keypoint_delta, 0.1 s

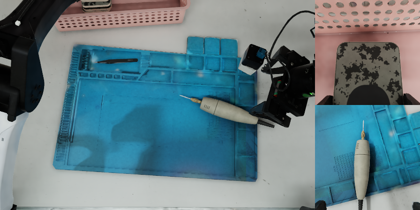R 206 717 273, -49 86 16, 35 2 94, 86. L -151 797 614, -4 79 61, 100 2 4, 70. Camera 859, 0 95 32, 100 0 0

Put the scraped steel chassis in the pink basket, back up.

R500500500498500496501500504 L497504502459497500541500502
